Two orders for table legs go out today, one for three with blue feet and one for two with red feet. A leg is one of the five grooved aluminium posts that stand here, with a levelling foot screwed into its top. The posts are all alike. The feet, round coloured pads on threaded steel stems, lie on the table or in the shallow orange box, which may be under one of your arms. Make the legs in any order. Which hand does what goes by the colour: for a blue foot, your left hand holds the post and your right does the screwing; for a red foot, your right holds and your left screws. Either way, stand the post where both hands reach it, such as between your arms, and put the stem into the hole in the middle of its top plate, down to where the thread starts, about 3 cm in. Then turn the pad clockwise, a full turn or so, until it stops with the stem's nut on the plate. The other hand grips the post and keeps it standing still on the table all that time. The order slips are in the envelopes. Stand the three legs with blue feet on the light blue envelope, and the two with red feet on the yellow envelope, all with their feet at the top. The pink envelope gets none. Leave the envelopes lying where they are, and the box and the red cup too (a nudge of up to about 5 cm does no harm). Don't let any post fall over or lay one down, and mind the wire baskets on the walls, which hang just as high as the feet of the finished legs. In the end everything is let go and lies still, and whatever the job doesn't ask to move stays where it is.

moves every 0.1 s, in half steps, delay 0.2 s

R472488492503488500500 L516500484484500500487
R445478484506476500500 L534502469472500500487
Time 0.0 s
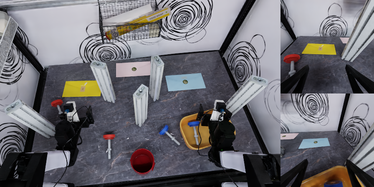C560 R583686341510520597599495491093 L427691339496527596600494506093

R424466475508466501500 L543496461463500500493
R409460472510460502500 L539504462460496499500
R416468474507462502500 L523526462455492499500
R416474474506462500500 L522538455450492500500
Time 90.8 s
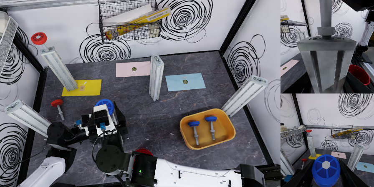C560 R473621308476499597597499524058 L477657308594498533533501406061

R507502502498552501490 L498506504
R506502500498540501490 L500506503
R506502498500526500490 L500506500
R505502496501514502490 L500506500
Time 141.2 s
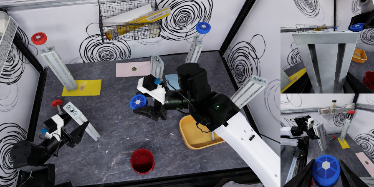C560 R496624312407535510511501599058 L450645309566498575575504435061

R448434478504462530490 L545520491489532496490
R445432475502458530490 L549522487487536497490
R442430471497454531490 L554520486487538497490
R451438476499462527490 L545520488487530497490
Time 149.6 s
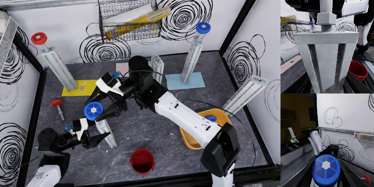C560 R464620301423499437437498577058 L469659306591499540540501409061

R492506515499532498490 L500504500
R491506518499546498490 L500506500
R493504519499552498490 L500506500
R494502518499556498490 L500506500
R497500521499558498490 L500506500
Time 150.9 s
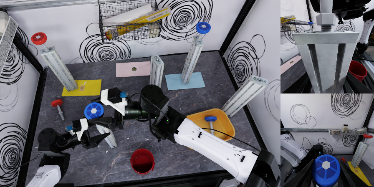C560 R464620302400498499499498600058 L469659305592499540540501408061

R513500525494566500490 L498506501
R516500526494566500490 L498506501
R518500524494568500490 L498506501
R519500523496568498490 L500506503
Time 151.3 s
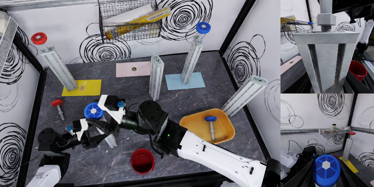C560 R464620303404498527527498596058 L469659305592499539539502408061

R521502522497568500490 L500506503
R522502520497566500490 L498506501
R522502520497566500490 L498506504
R522502523497568500490 L497506505494496500490
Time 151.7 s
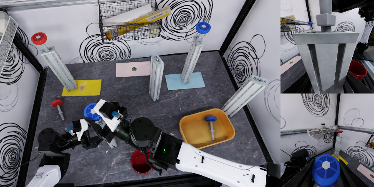C560 R464621303415498553553499585058 L469659305592499538538502408061

R522502523497570500490 L498504507494494500490
R524502522497570500490 L498504507494494500490
R525502521497570500490 L496504508494494500490
R525502518497570500490 L497504505496496498490
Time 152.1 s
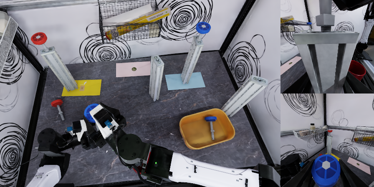C560 R465621303431498572572499569058 L470659304593499538538503407061

R526502515496570498490 L497504505
R527502511496568498490 L498504504
R528502508497568497490 L500504503
R529502504499566498490
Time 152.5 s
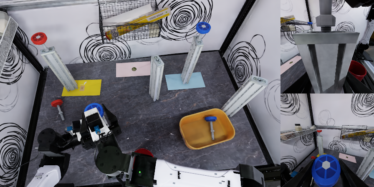C560 R465621304458499591591501542058 L469659305592499539539502408061

R523502502499562498490
R516502500499554498490
R510502499497550497490
R507502496497536497490
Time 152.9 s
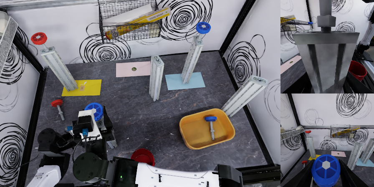C560 R465621305485499599599501515058 L469659305592499540540501408061

R506502495500522497490
R508500494500512497490
R506500492500508497490
R506502492500508497490
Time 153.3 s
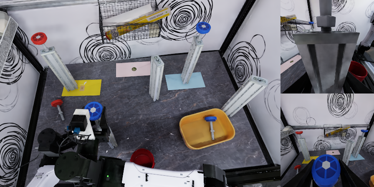C560 R465621306501500600600501499058 L469659305591499540540500409061

R505502493500508497490
R506500495500508497490
R505500496500506497490
R505500496
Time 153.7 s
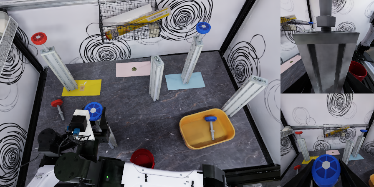C560 R466621305502500600600501498058 L469659305592499540540500408061

R503500497
hold
hold
L498502504
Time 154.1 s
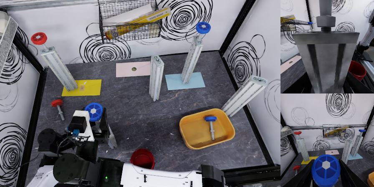C560 R466621305503499600600501497058 L469659305592499539539501408061

L498502504
R501496502 L498502504
R501490502
R501490502500500497522 L498502504
R501492502500500497522 L498502504
R500492503500498500518 L498502504
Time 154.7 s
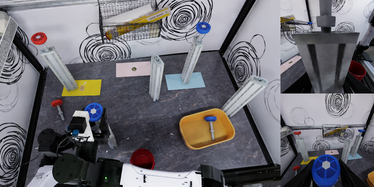C560 R466621305505499600600501495059 L469659305592499539539501408061

R493490504499494508500
R490490503500490513500
R487490503500490516500
R476492502500474516500
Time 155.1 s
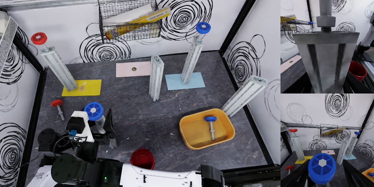C560 R468621304508499600599493492079 L469659305592499540540500408061

R467492501500458513500
R472492500501448510514
R483478499502442512514
R490464498500438513508
